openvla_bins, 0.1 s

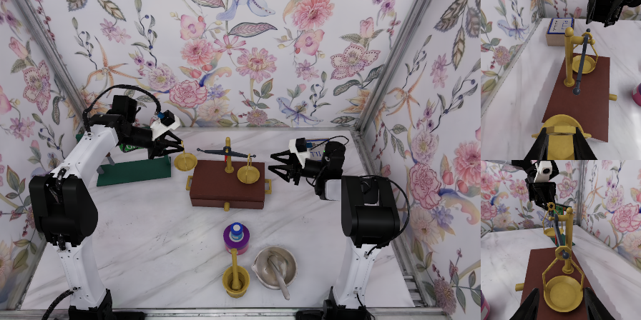R 104 8 894, -97 -17 17, 24 -74 63, 45. L -190 -45 880, 82 16 55, 23 78 -58, 24. Camera 865, 0 -64 -77

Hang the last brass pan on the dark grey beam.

128 128 128 128 128 128 121 132 128 129 128 129 128 0
